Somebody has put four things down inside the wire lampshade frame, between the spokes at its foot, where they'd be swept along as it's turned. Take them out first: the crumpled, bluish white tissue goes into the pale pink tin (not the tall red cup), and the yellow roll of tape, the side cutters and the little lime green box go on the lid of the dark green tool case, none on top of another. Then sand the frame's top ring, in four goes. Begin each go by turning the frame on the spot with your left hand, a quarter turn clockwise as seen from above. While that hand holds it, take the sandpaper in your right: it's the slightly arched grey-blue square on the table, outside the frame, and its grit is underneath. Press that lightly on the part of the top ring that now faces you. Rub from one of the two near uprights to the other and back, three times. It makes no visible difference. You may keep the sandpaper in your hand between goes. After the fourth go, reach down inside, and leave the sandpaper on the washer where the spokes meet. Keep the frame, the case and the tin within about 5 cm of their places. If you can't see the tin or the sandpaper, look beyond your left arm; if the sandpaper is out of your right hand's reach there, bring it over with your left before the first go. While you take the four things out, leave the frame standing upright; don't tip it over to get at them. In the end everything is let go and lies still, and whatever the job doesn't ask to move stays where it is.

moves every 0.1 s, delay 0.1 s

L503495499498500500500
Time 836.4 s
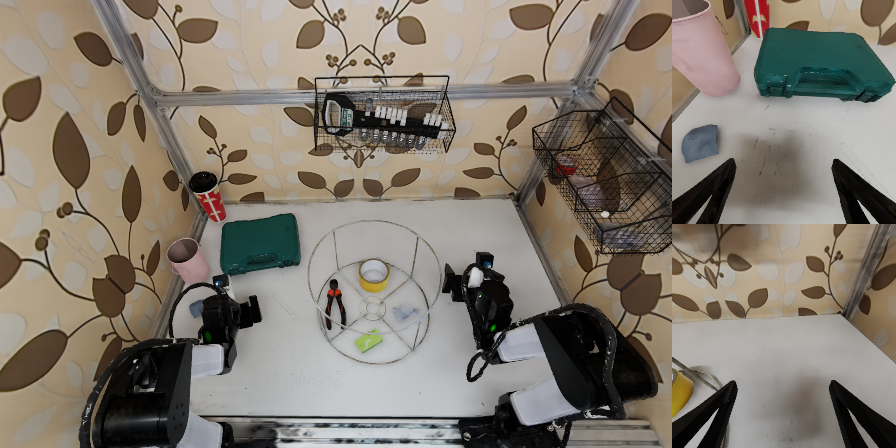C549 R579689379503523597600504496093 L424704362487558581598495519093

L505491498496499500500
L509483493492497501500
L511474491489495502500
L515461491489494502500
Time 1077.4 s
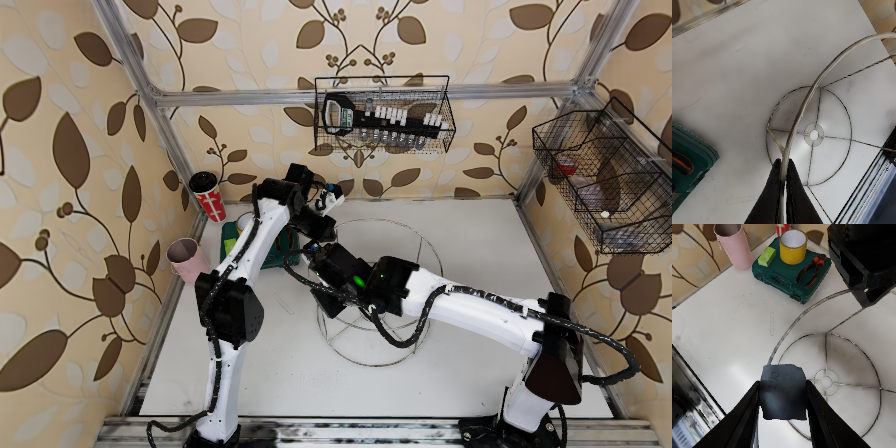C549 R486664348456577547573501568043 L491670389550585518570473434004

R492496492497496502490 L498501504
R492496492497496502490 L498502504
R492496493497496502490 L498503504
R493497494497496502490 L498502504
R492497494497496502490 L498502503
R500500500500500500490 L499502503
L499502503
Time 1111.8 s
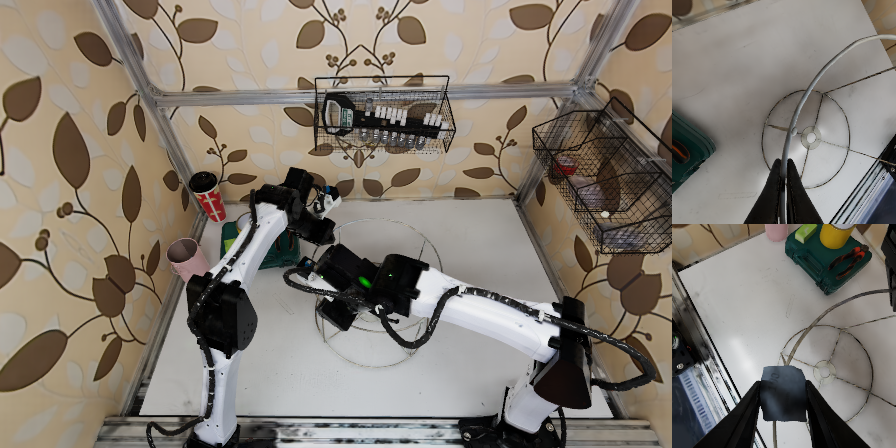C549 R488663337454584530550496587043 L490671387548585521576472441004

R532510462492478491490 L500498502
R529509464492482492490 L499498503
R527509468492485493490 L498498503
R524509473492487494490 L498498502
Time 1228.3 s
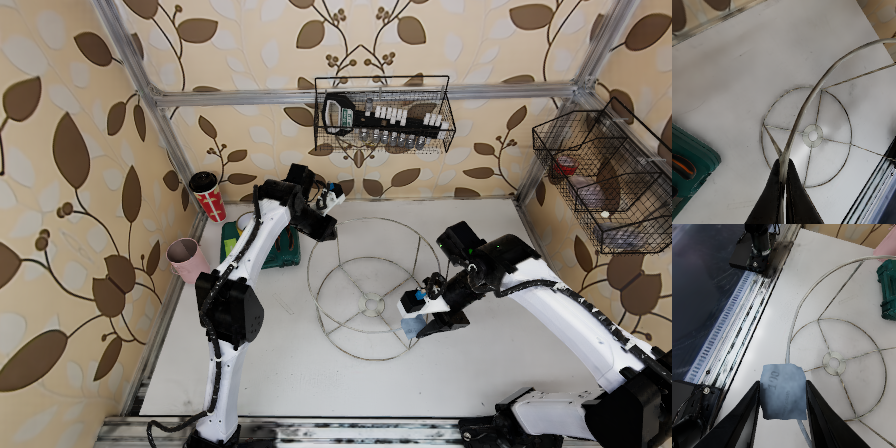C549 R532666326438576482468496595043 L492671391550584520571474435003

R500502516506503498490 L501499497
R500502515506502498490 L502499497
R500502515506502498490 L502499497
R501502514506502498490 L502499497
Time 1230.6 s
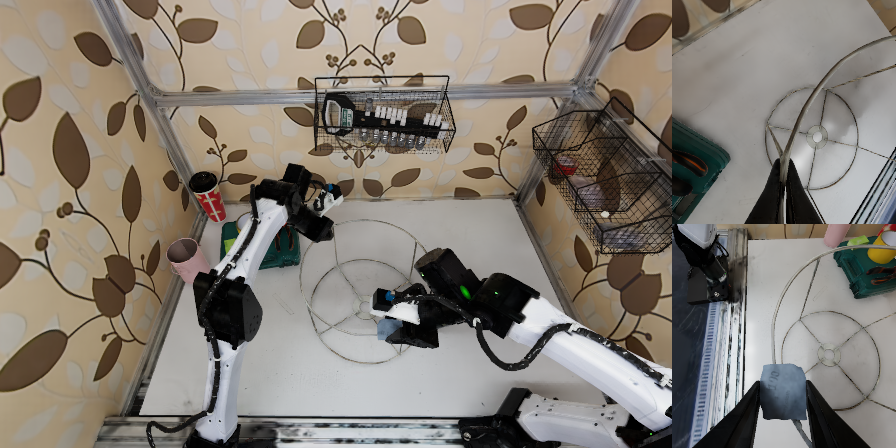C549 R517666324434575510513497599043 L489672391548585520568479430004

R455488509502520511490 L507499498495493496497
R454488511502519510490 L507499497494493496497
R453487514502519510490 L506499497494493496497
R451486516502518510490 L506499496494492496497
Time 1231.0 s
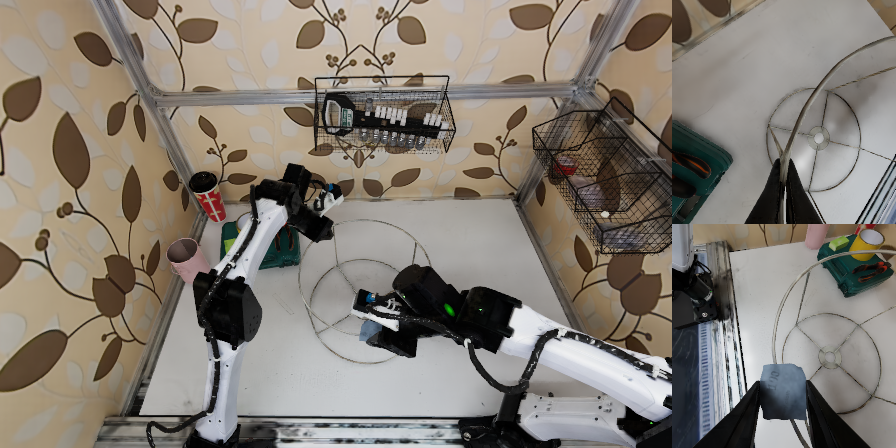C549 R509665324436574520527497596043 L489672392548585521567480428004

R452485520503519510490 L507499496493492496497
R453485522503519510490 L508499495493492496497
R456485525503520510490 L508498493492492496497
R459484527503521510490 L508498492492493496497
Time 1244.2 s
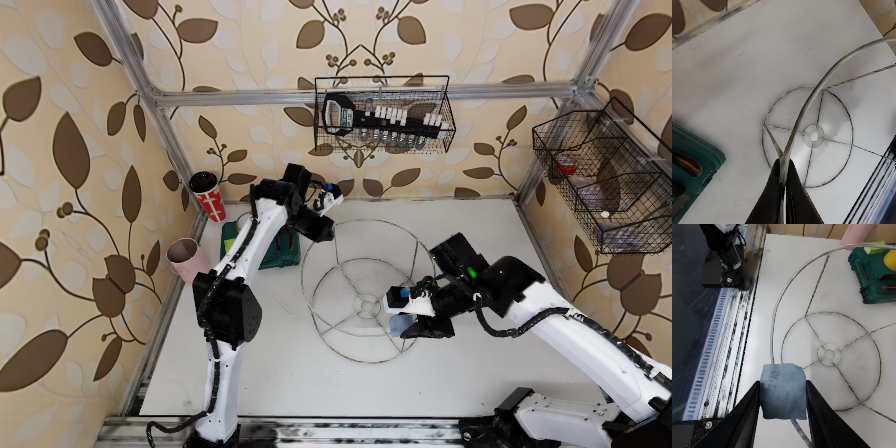C549 R525665326434575499496497600043 L490671390550585519568476431003

R458492502499520510490 L504501502497494499498
R458490502500519511490 L504501502497493499498
R459488502501519511490 L504501501496493499498
R457488504501518510490 L504501501496492498498
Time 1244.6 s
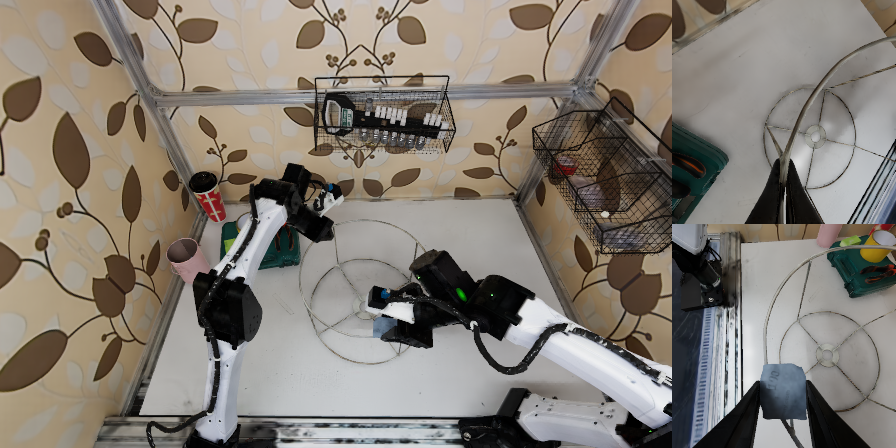C549 R516666325435575513516497599043 L490671390549585519567477429003

R456488505501517510490 L503501501496492498498
R454486508501517510490 L502501501496492499498
R453482510502516511490 L502502501496492499498
R452482514501516511490 L501502500496492499498
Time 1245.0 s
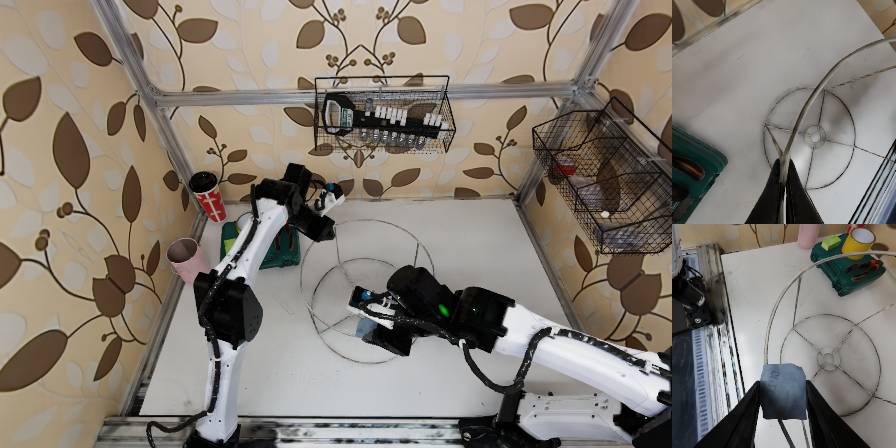C549 R507666325438574524532497595043 L490671391550584519566477429003

R454482516502517511490 L500502499495492499498
R456485519501518510490 L500503498494492499498
R458486521501518509490 L500503497494493500498
R460485523500519509490 L499503496495494500498
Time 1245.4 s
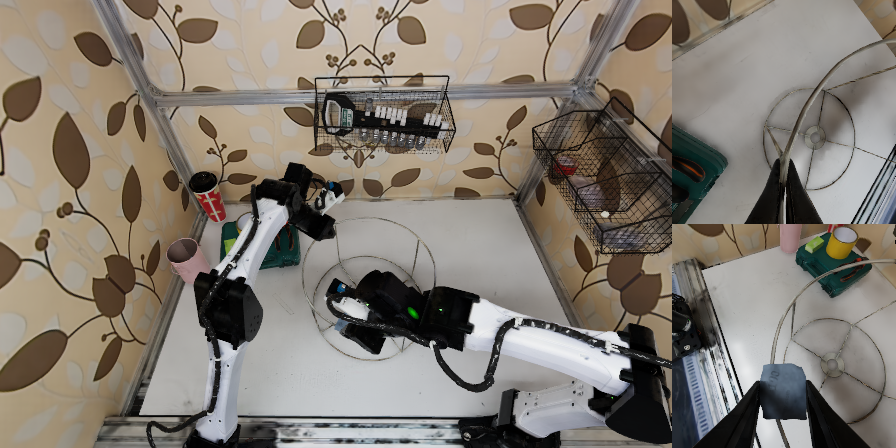C549 R497665329442575533547497588043 L491671392550584521568477431003

R462486524499519509490 L499502496496496500498
R466486525499520508490 L499501495497497500498
R469486525499520508490 L499501495497499501498
R477488517500514507490 L498500496
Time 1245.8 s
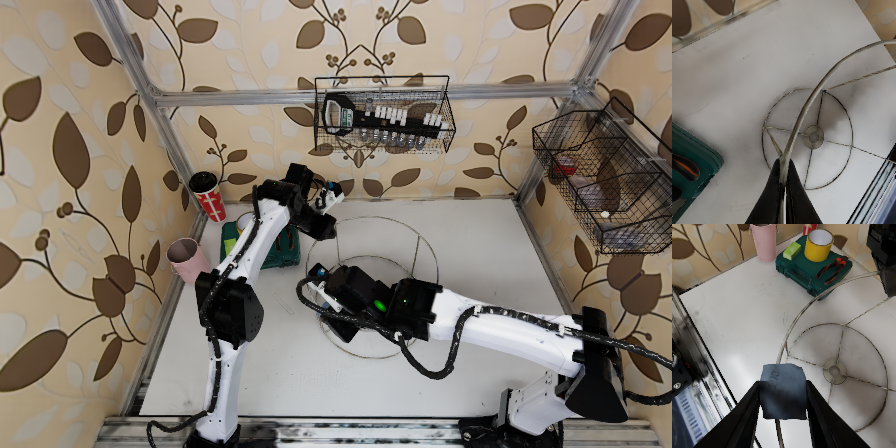C549 R488665337449575543563499578043 L491672392550584521571474435003

R480491516499511507490 L497498497
R481493515499510506490 L497498499
R478492516499509506490 L497497499
R482492513500507506490 L497497500
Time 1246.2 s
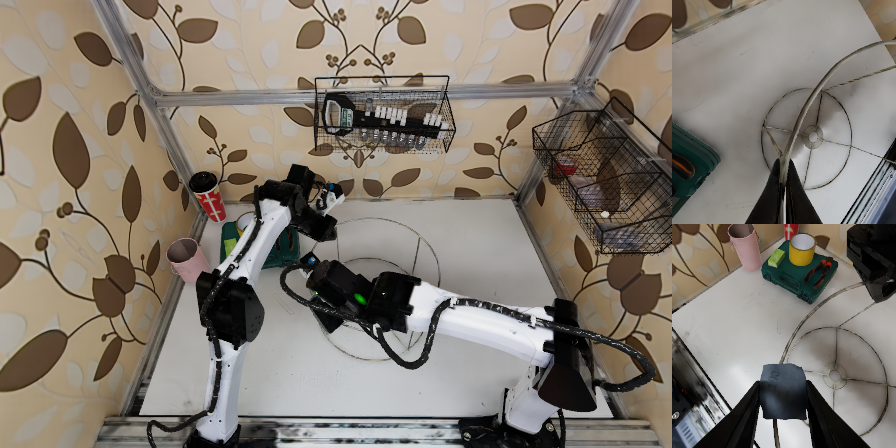C549 R483664342454574549573501568043 L491672391549585520572473435003

R485493511500505506490 L497498500
R487492509500504505490 L498498500
R486493510500503505490 L498500500
R486493510500502505490 L498499501
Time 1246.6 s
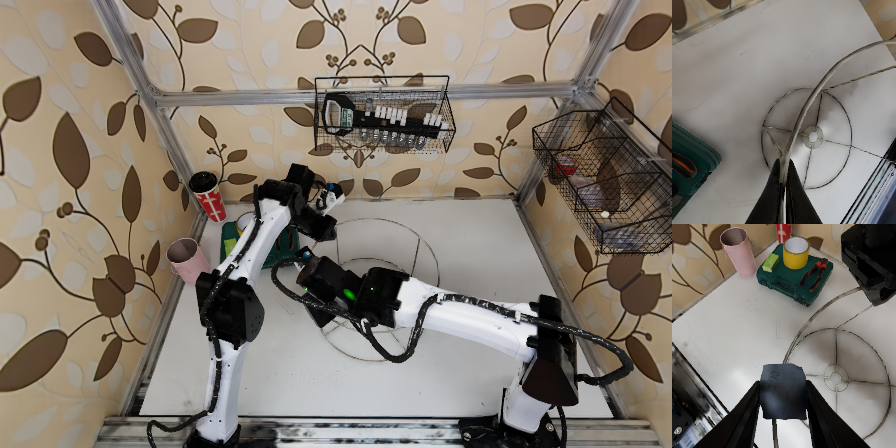C549 R481664344455574550576502565043 L491671391549585520571474435003

R488496505499500504490 L498499501
R489497500499498503490 L499499501
R490498497498497503490
R490498498498497504490
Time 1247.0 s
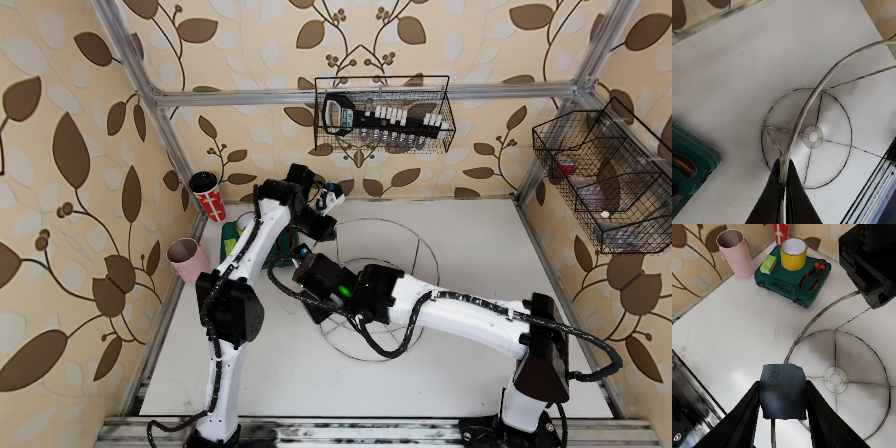C549 R480664346456574551577501564043 L491671390549585520571474435003

R490498498498497504490
R490498498499497504490
R490498498499497504490
R500500500500500500490
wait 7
R502508487497495498490
R504516474495491496490
R506523463492487494490
R512521458489481489490
R518519454485476483490
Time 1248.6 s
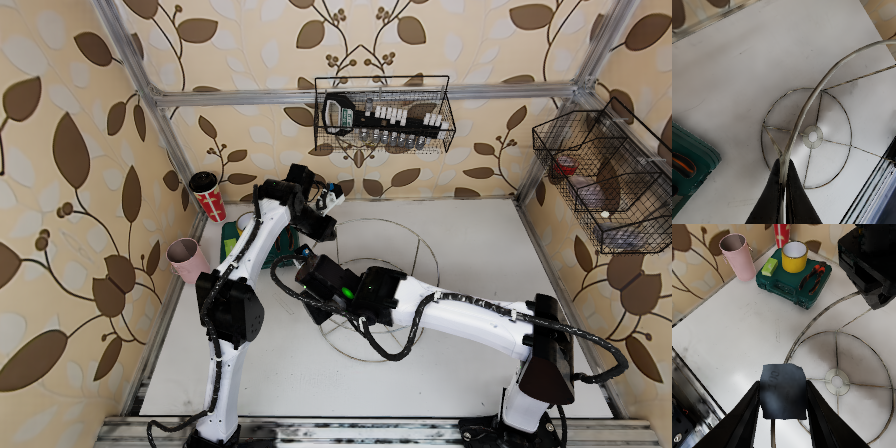C549 R480664345454573551576503565043 L491671390549585519571473435003

R521516452484470480490
R524513452483467478490 L497499504
R526513451485465480490 L497498507504499500498
R528512452488465482490 L497498508504499501498
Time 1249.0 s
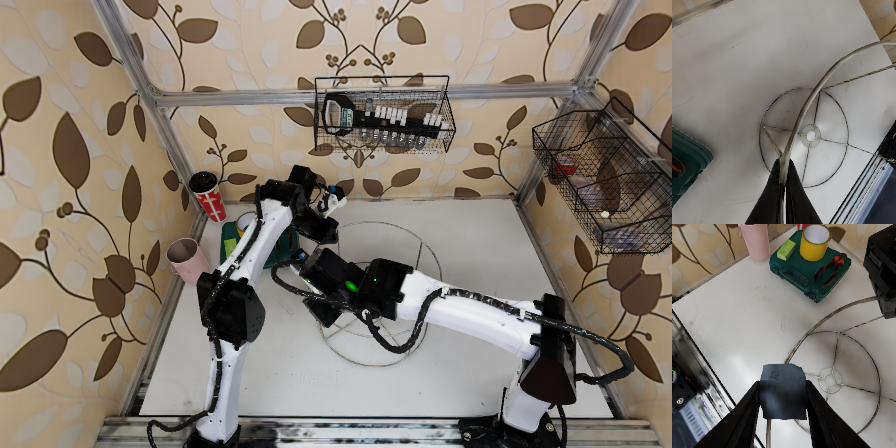C549 R483663341454580538563499578043 L492672388550585516570470435003

R530512454490469487490 L496498508504499501498
R534510452491472489490 L496497508504499501498
R532511455490478491490 L496497507505500501498
R530510460491482492490 L495497507505500502498
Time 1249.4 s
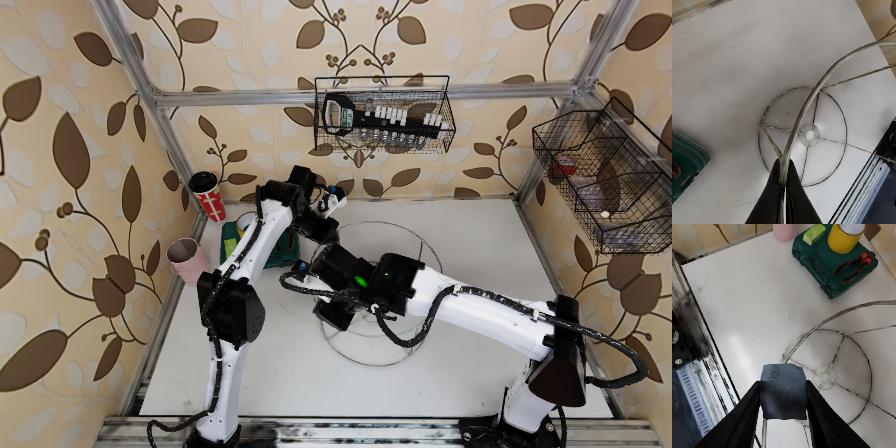C549 R488664336454584528544495590043 L493672388551584515570469436003

R526509467492485493490 L495498505504500502498
R526508469492486494490 L495499505503500502498
R526508470492487494490 L496499504503500502498
R523508471493489494490 L497499503502501502498
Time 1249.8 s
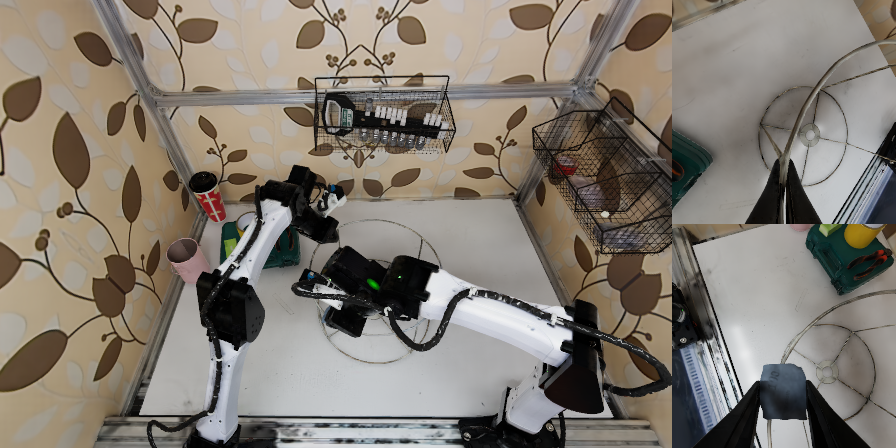C549 R492664332453585523536495593043 L493672389551584517571470436003

R521508472493490494490 L497499502
R522508474493491494490 L498499502
R523508476493492494490 L499499501
R523508476493492494490
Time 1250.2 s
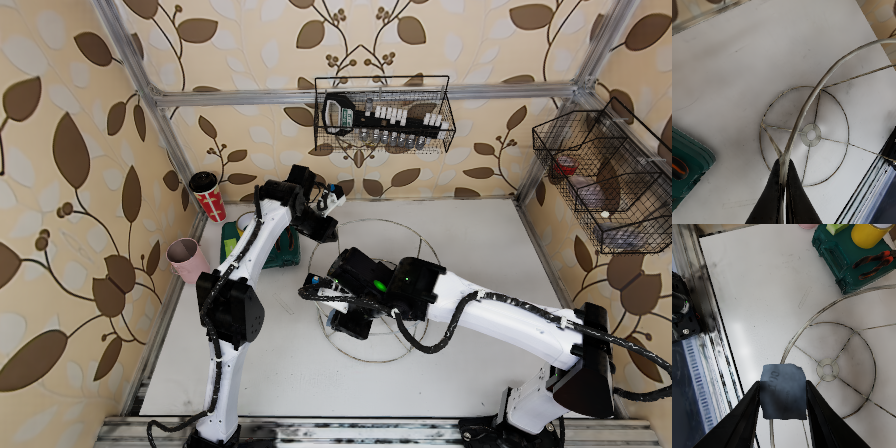C549 R494664331452585521532495595043 L492671389550584518571472435003

R521507477493493494490
R518507478493495494490 L500502499
R517507479494495494490 L500502498
R517507479494495495490 L501502498
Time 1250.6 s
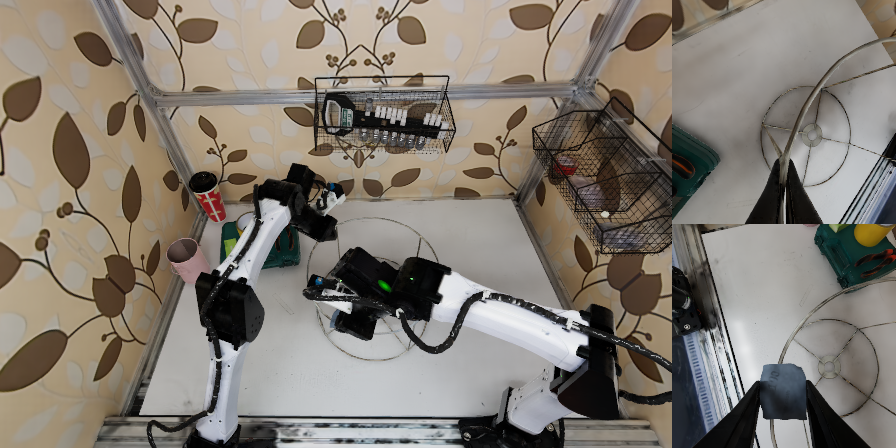C549 R495664330452586520530495595043 L492671390550585519570473434003

R517507479494495495490 L501503498
R516507479493495494490 L501503498
R515507481493496494490 L502504498
R511507486495497495490 L502504498
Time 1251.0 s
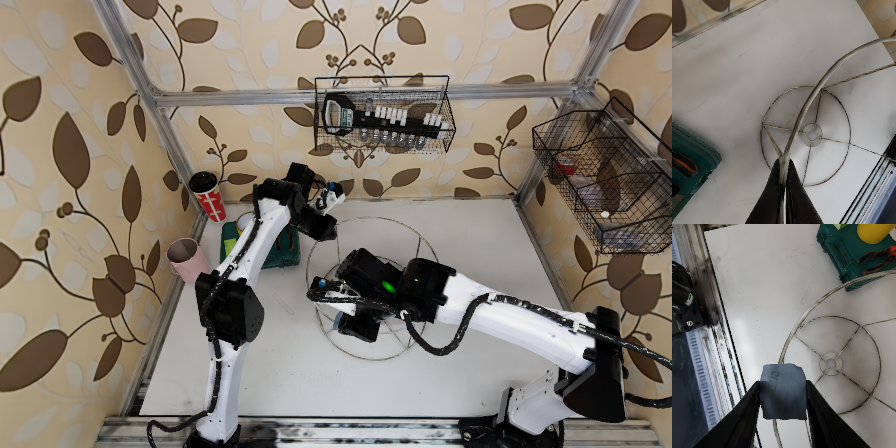C549 R497664329453586518529496596043 L491670390550585520571474434003

R510507488495497495490 L502504498
R508507490496498496490 L502504498
R506507493497499496490 L502504499
R505507494497499496490 L502504499
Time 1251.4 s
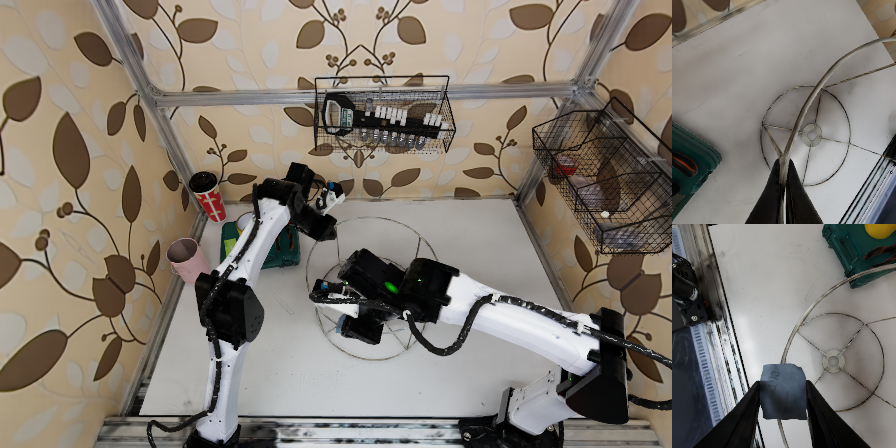C549 R498664327453587516528497596043 L491670390549585520571474434003

R505507494497499497490 L502504499
R505506494497499497490 L502503499
R504506495498499497490 L501502499
R504506495498500497490
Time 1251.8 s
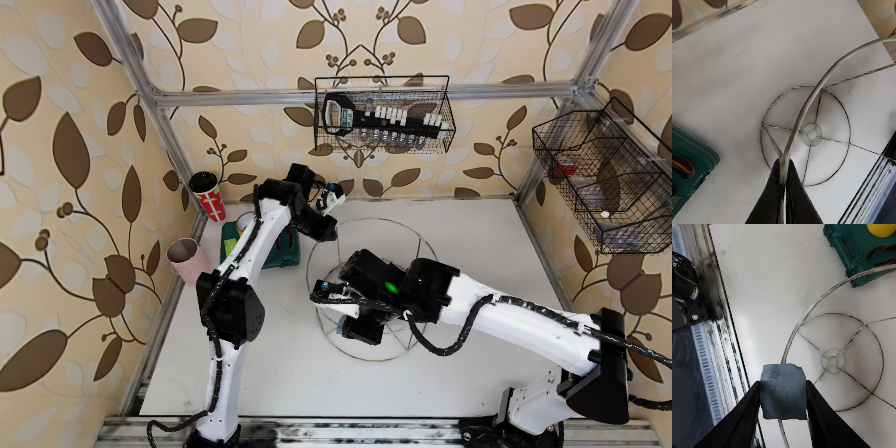C549 R499664327454587515527497596043 L492671390550585518570473434003

R503506495498500497490
R504506495498500497490
R508505494498495497490
R513503492498489497490
R521504489498485498490
R526505488499484499490
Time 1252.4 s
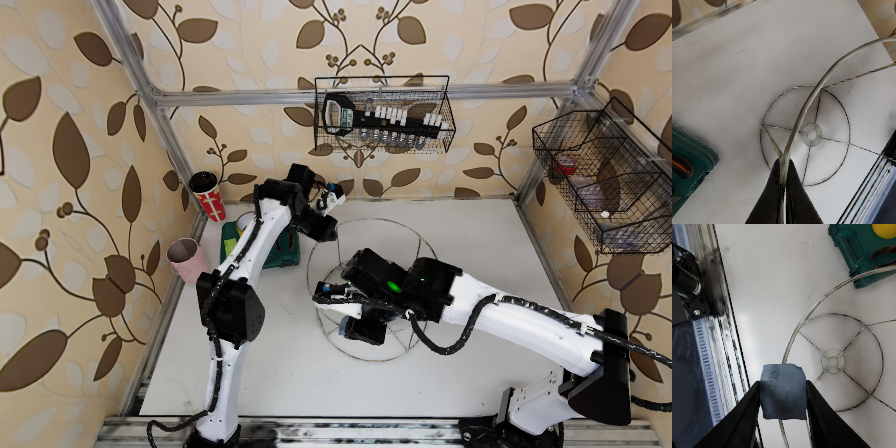C549 R500664326453587513522498597043 L492671390550585518570473435003

R529506490500484499490
R529506492501484498490
R528506496501484498490
R528506498502484498490 L498500501
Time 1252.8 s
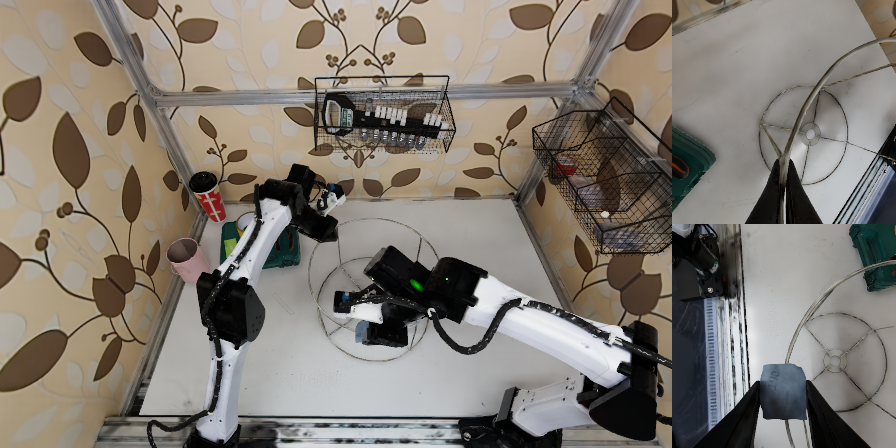C549 R508665323451587505507498600043 L492671389551585517571471436003

R529505500502485498490 L498500502
R530505502504485498490 L498500501
R529504504504485499490 L498500501
R529504506505485500490 L498500501
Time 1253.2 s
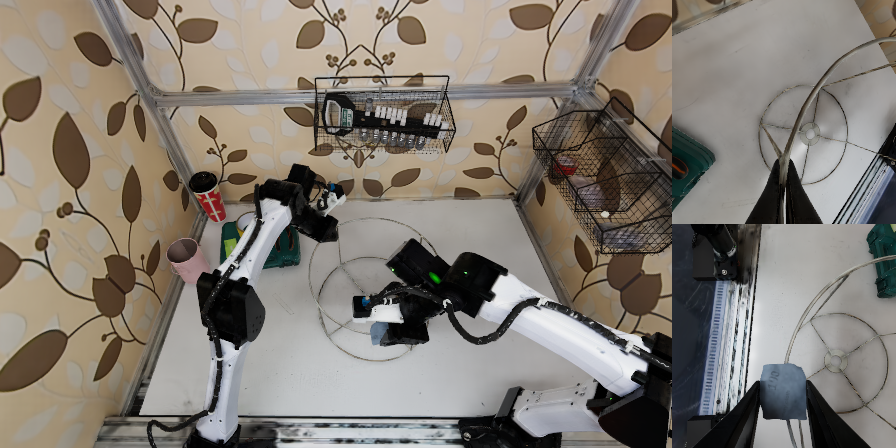C549 R516665322449586497492498600043 L492671389551584518571471436003

R527504509505486502490 L498500501
R526503512506486503490 L498500501
R523503514506488505490
R520503515506490505490
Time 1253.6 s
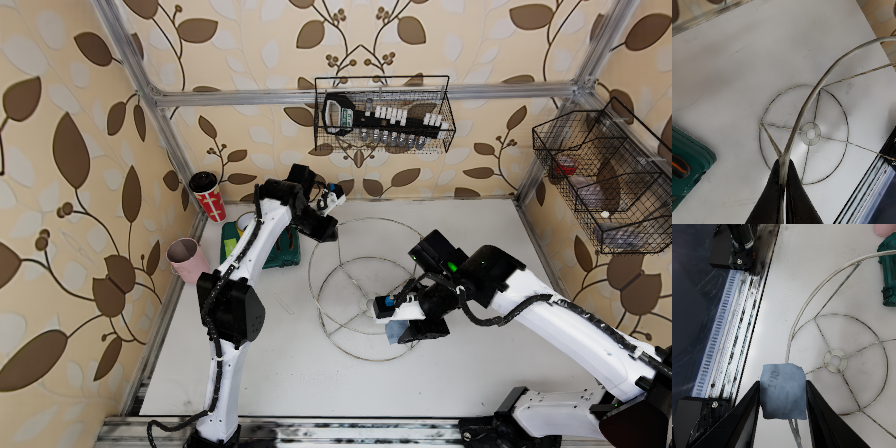C549 R524665323445583490479498598043 L492671390550585518571471436003

R516503516507492505490
R513502516508494504490
R510502517508496503490
R509502518508498501490
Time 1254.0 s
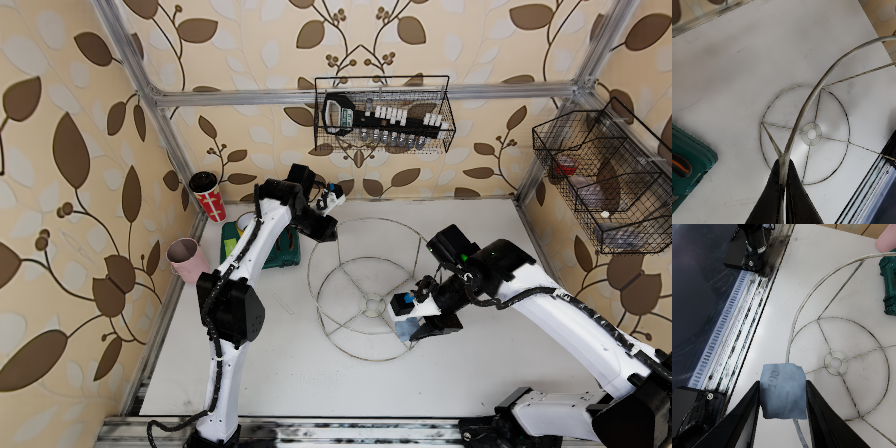C549 R529666324440579484471497596043 L492671390550585518571472435003

R508502520508499501490
R507502522507499500490
R505502522507500500490
R503503522507502499490 L502499500
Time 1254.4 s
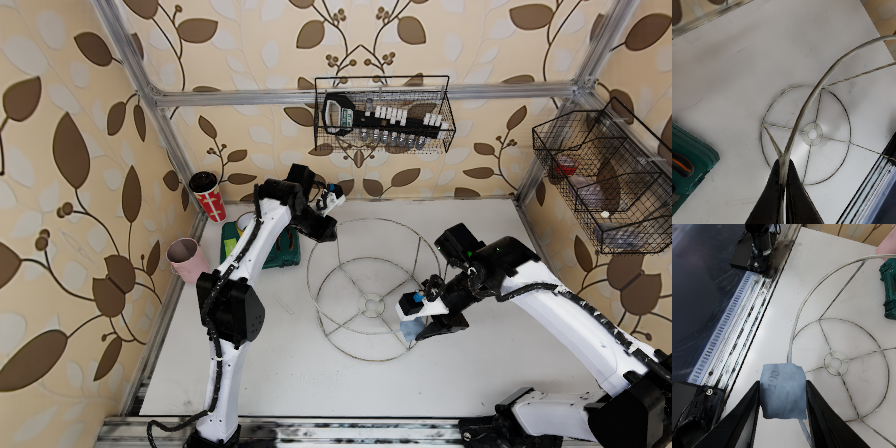C549 R531666324438576481468497595043 L491671390549585518571473435003

R503503522508503497490 L502499500
R503503522508504497490 L502499500
R503503522508504497490 L502499500
R503503522508504496490 L502499500
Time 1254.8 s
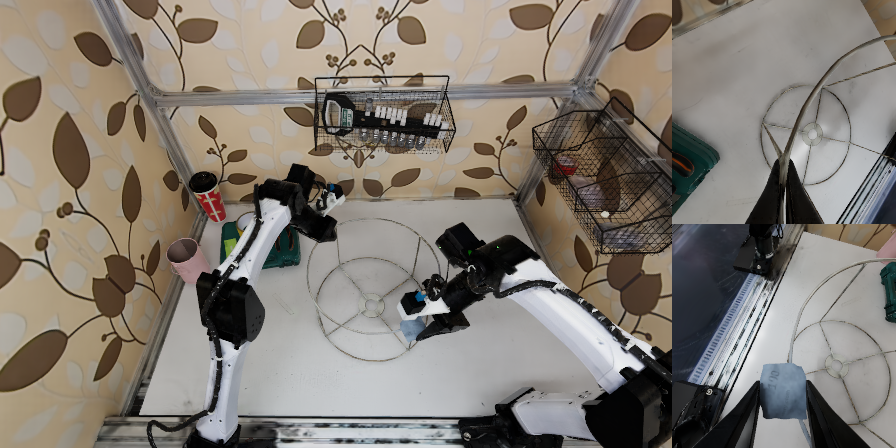C549 R531666324437575480467497594043 L491671390549585518571473435003

R502503522509504496490 L502499500
R502503520509504497490 L502499499
R502503518508503497490 L503499499
R502503516507503497490 L504499498
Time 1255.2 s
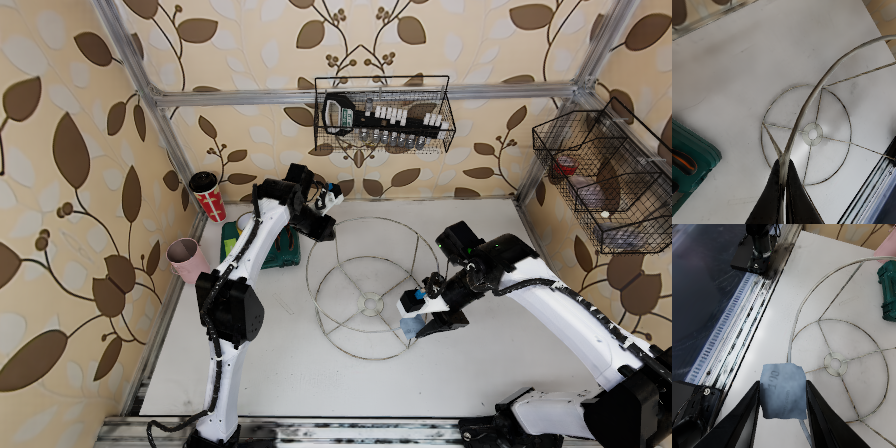C549 R531666326438576482468496595043 L490671391549585519572473436003

R502502514506503497490 L505500497
R502502512505502498490 L505499497
R502502511505502498490 L505500497
R501502511505502498490 L504500497
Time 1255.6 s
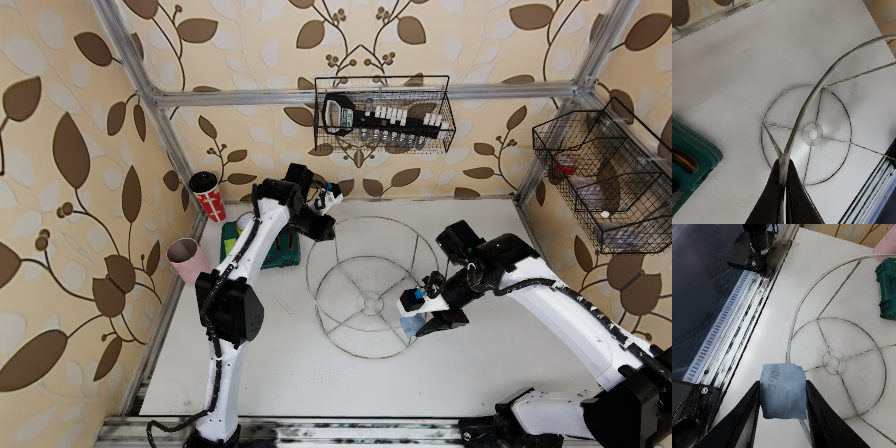C549 R532666327438577483468495595043 L490671391548585520572474436003

R501502511505502498490 L503500498
R501502510504502498490 L502500498
R501502510504502498490 L502500498
R501502510504502498490 L502500498
R501502510504502498490 L502500498
R501502510504502498490 L502500498
R501502510505502498490 L502500498
R501502510505502498490 L502500498
R501502510505502498490 L502500498
R501502510505502498490 L502500498
R501502510505502498490 L502500498
R501502510505502498490 L502500498
R501497510505502498490 L502500498
R501492510505502498490 L502500498
R501484510505501498490 L502500498
R500477508504501500490
R494471513503502500490 L499501500499498500540
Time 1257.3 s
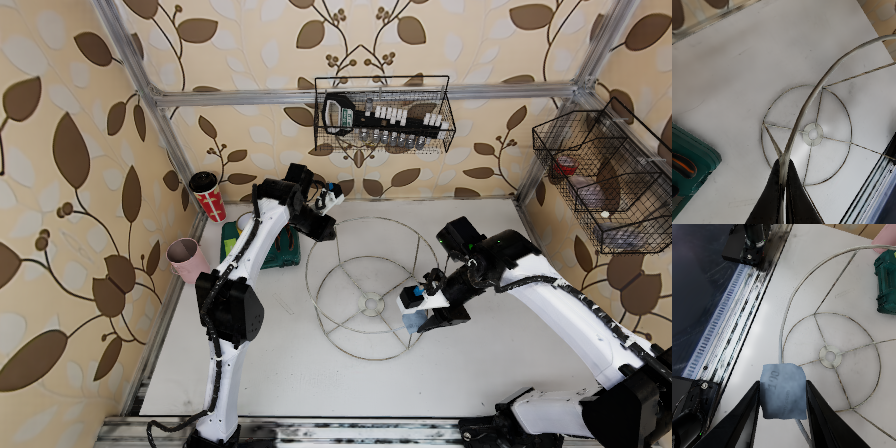C549 R533664329442580487470494595043 L491671390551584518569473433003

R487467515500503500490 L496502502499494502540
R479478522499506500490 L494500503498491502540
R475492526498508499490 L495496503497490501525
R473503527498510498490 L497492502497490499518
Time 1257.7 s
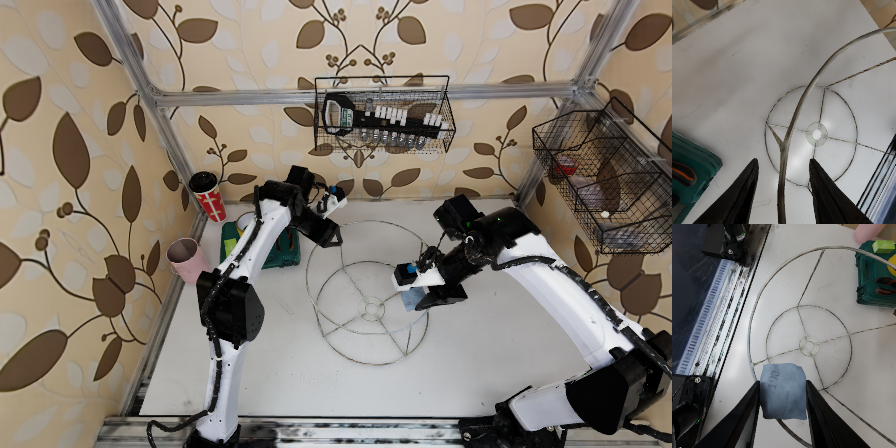C549 R532659338446584493477493597043 L491673390550585517566476429054

R474500523499508500490 L498491501497491498506
R473504524502507503490 L497485500497492498500
R472509524503506504490 L496478500498492498500
R469516525502505504490 L495474499498492497500
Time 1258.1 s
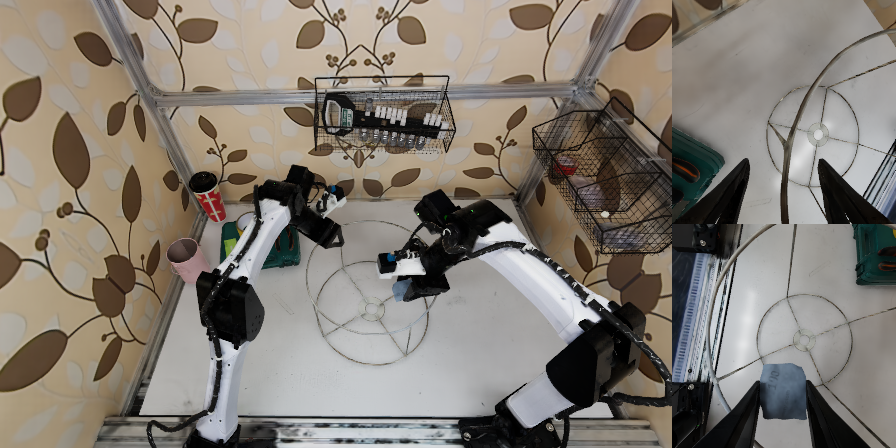C549 R529664346453588496486497599043 L491671390549585519567477429065

R471514520502503505490 L494484498496492498500
R473518518501503505490 L487488497495492498500
R473521517501503505490 L482484498497492498500
R471526518501504505490 L477477500499492497500
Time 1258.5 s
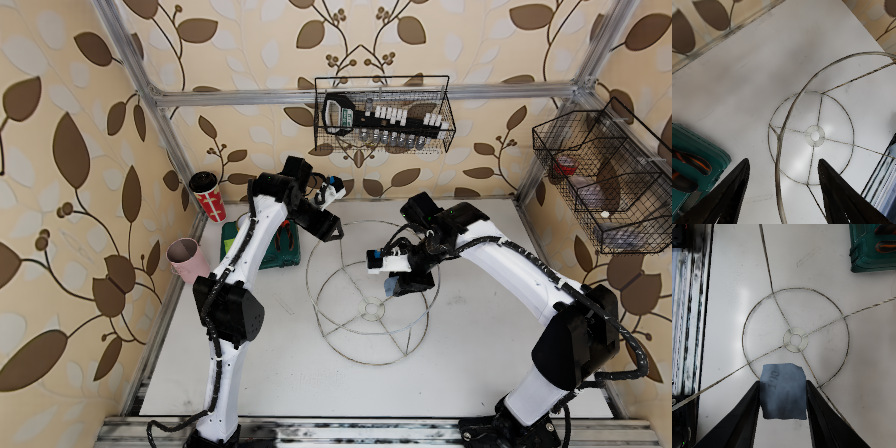C549 R525672354456590499493497600043 L491665390550584522567479429065

R473521514501503505490 L478476501500492497500
R474522513501503506490 L470474503503490497500
R475523514502503506490 L463476504504488498500
R474529515502503506490 L455476506505486499500
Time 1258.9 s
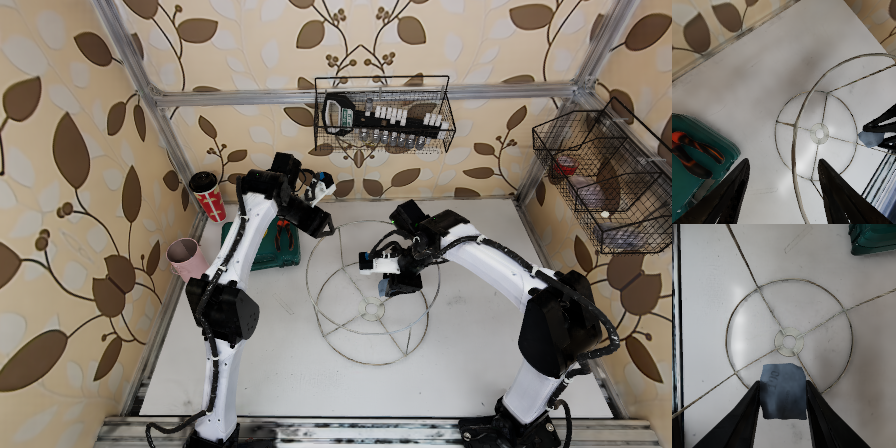C549 R522684360459591502501498600043 L483662391549584525570480431065

R475524511501502506490 L462477510506487499500
R475524511502502506490 L465481501506485500500
R475525511502502507490 L468485490505483501500
R474531511502502506490 L465484482505480501500
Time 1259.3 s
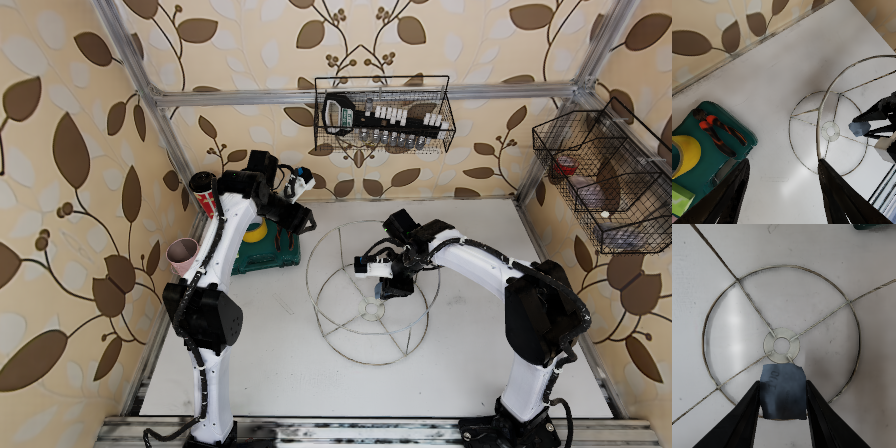C549 R521694363461592504506499600043 L473659391545583533575485436065

R476525508501501506490 L470476491508481500500
R476521505501500507490 L473476488508479499500
R476518503501499508490 L477483480507478499500
R476521500501498507490 L478490469504476500500
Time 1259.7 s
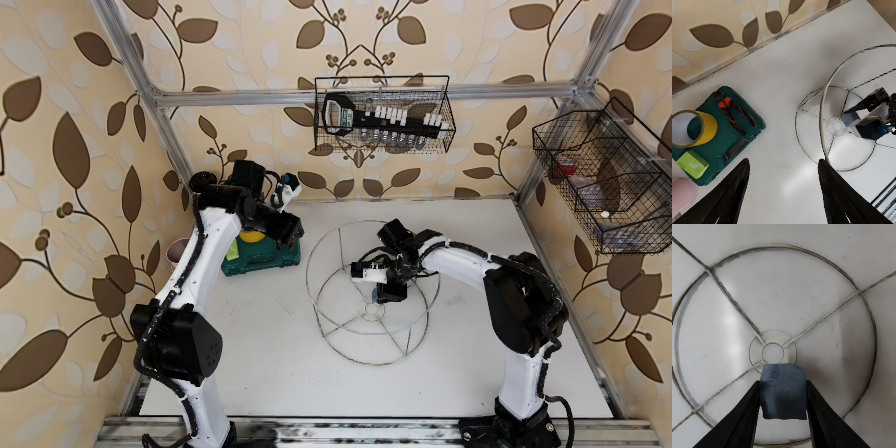C549 R520705366463593505511499599043 L465655384537583542582492443065

R477518498500497507490 L482487477505479499500
R478514495499496507490 L484483478507479499500
R480508494499496507490 L487486476506479499500
R481507492499496507490 L488492471504479499500
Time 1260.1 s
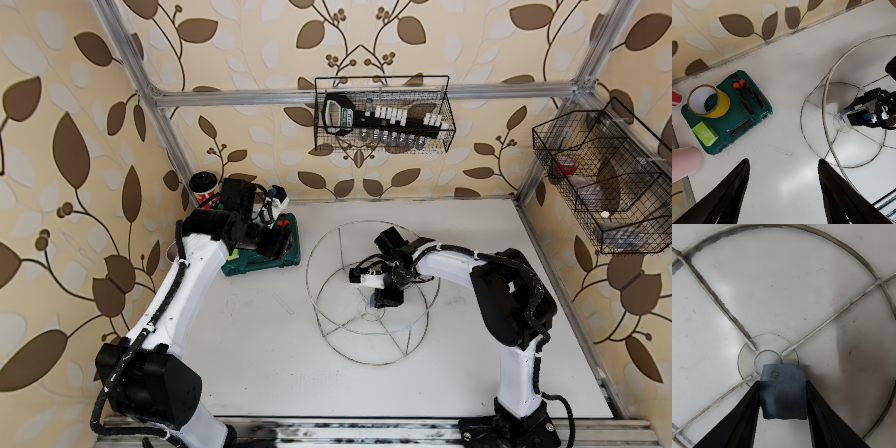C549 R519712367464593504512500599043 L460654373527582551589499454065

R481507490498496506490 L488490475504480498500
R481504491498496507490 L489490486504483497500
R481500492499496507490 L492493490503485496500
R482500491499496506490 L496495491502488495500
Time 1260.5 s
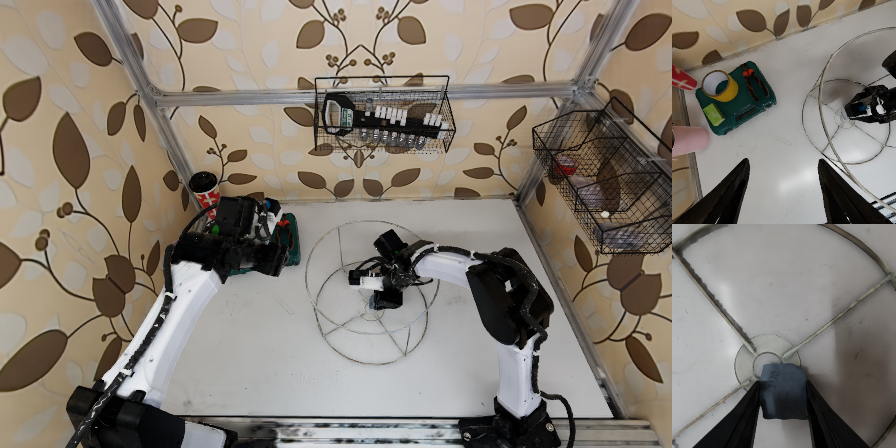C549 R519714367464593504512500599043 L458652364520580556593503463065

R483500491498496506490 L498496489501490495500
R483500490498496506490 L498494490502491495500
R484500490498496506490 L498493492502491495500
R485500491498496506490 L498495492501491495500
